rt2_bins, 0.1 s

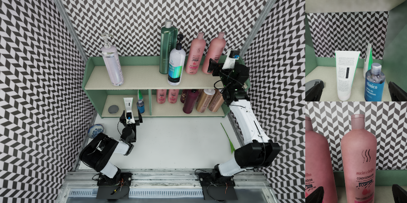R 502 -296 501, 99 2 12, 2 -100 -1, 93. L 363 217 203, 99 10 12, 10 -99 0, 94. Camera -110 65 899, 63 1 -78, 0 -100 -1

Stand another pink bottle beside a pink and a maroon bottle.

0 128 128 128 128 128 128 0 128 128 128 128 128 128 1
